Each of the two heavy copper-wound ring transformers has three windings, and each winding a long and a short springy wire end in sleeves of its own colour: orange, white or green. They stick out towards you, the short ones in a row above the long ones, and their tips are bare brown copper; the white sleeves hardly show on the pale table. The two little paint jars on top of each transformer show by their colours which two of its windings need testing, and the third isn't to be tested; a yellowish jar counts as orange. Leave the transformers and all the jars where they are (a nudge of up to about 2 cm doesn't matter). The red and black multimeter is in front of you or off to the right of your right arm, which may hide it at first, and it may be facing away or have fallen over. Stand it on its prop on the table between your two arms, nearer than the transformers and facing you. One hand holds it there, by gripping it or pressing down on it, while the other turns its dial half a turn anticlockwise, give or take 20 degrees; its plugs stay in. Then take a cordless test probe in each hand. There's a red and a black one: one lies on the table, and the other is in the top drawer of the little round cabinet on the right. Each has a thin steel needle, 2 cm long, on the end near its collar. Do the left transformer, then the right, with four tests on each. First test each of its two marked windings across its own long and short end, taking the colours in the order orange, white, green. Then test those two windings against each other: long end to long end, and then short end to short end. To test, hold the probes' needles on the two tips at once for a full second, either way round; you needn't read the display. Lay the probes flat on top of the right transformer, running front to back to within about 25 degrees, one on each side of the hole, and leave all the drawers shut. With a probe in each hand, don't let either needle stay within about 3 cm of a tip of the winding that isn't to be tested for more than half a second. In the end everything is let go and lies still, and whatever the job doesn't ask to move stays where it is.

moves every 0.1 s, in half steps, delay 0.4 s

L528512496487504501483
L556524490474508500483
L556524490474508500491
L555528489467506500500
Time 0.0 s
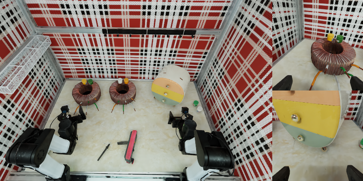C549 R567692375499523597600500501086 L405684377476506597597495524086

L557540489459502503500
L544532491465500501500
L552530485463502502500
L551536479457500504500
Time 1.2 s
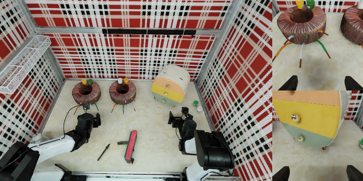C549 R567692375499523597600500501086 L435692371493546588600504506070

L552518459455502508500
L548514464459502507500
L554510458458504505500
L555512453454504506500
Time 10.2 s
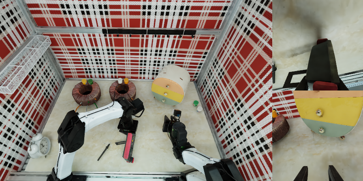C549 R549688364495532594599515500030 L493697339515598487596482479035

R472504445475524516500 L540430525529504427490
R470502443475524516500 L541430523531506426490
R471500440476524518500 L542428525532508425490
R473496439478526517500 L543426527534510423490
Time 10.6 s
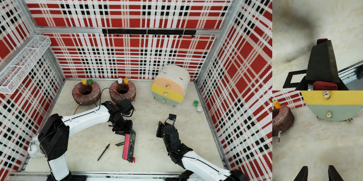C549 R540690355494544590597523495030 L491696339537592491591462482035

R474494438478526517500 L545422526537512424490
R473494436476526515500 L547418525541514424490
R476494437476526515500 L548422524545516426490
R476492437478526514500 L547426522548516426490
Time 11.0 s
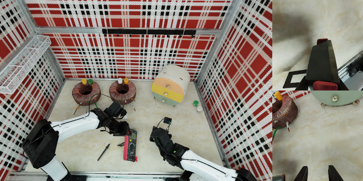C549 R530689346493554584594531488030 L491697339558581497579442479035

R478490436479526516500 L545432519548518431490
R478486436479526516500 L540434515551516434490
R495490458487522509500 L534438516541512450490
R498488463488520508500 L530440514540512455490
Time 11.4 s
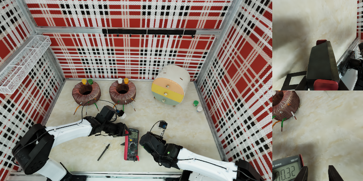C549 R521688336491563577590538479030 L492695339578563502561426472035

R499490465489518505500 L528442513538510459490
R488484460490514506500 L524444508537512457490
R494488473493512504500 L522444508532510465490
R502492477492510503500 L519442507530508469490
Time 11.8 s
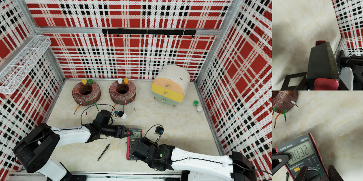C549 R514686327489570571585544469030 L495694339590543504541419459036

R503494479493510500500 L518442505528506470490
R498490478493508500500 L518442503528508470490
R496490479494506502500 L518442503527508471490
R500490481496506500500 L517442501525508472490
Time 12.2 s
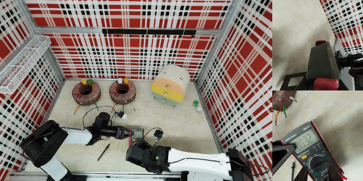C549 R511685322489573568581546463030 L497693339595532504530419450035

R501492483494504499500 L516440499525508472490
R499490484494504499500 L515440497523510473490
R500492486496504498500 L515440497524510475490
R504494488 L515440497521508477490
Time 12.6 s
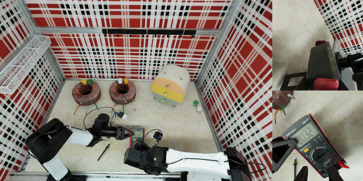C549 R509684319489575565578547459030 L498694339596527505525420446035

R507496493 L513442499519506478490
R509494496 L512444500519506481490
R509494499 L509448499517506482490
R509494499 L509448499515506483490
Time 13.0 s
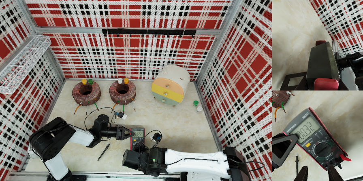C549 R507683317488576564577548457030 L498693339597523505522421443035

R508494497 L509452499515504483490
R506494498 L508458502513504487490
R506496498 L507464503512502490490
R506498501 L504474502507502493490
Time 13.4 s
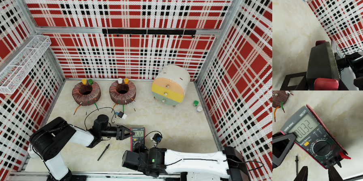C549 R508683317488577563576548456030 L499692339598521505519422441035

R504498502 L504480502507500496490
L503482505505500497490
L503486505
L503492505
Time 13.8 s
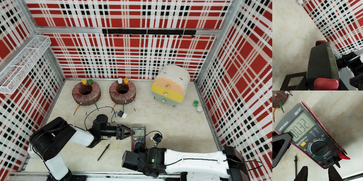C549 R508683316490577563577546456030 L499689339599516503515423438036

L502498503
hold
hold
hold
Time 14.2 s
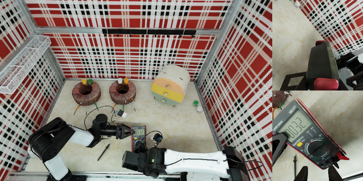C549 R509683316490577563577546456030 L500686339599514503513424436036

hold
hold
hold
L498504501
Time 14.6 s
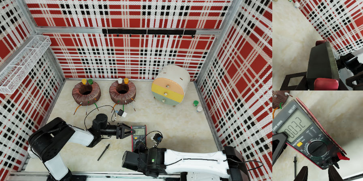C549 R509683316491577563577546456030 L500686339599514503513424436036

L498504501
hold
R498516501 L499520503501496494490
R498528501 L499532503502494492490
R500538500 L498544501502492489490
R506536498 L495542496500494493490
R506532498 L495530496500494493490
R504528500 L494518499503496493490
R506532498 L494522499503496493490
R507530500 L493530497
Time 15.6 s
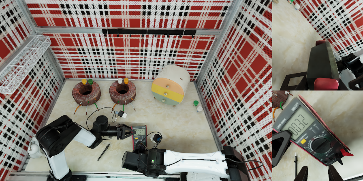C549 R508685317489576564577547456030 L501690340599511505511425435035

R509530499 L492534495
R509530499 L492532495
R509532499 L492534495
R509528499 L491530494496496500490
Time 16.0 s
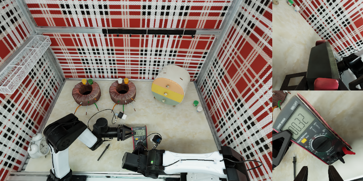C549 R507687317489576564576548456030 L501691340600507506509426433035

R509522499 L491526494494496502490
R509518499 L491520494496496500490
R509516499 L491520494494498502490
R511516498 L491522494495498503490
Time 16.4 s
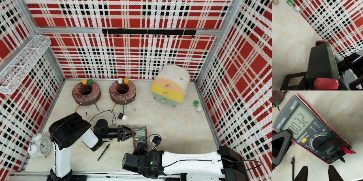C549 R507690317489576564576548456030 L501694340600506506509426433035

R511514498 L491524494493498504490
R507510500 L492522495495498503490
R503504501 L496514498
L497510499
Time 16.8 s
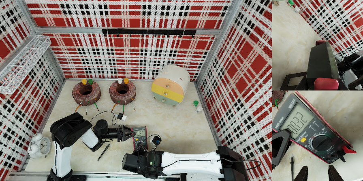C549 R507691317489576564576548456030 L501694340600505506508427432035

L498510501
L498510501
L497510499
L499510498
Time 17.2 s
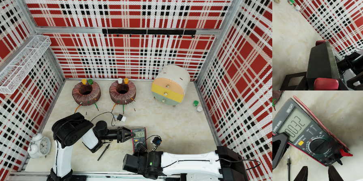C549 R508692316490577564577546456030 L500695339600506506508426433035

L499510498
L500508500
L500508500
L500508500
L500508500
R499514510500508507500 L500508500
R497528521500514512500 L500508500
R497528518500514512500 L500508500
R496528519501516513500 L499508498
R491522520501516516500 L500508500
R494522520501516516500 L500508500
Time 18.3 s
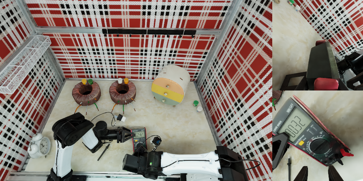C549 R508693317490576564576547456030 L500695339600505506508426433035

R494520520500510512500 L499508498
R494516516501506509500 L500508500
R493516514500504507500 L500508500
R494512509 L498508501
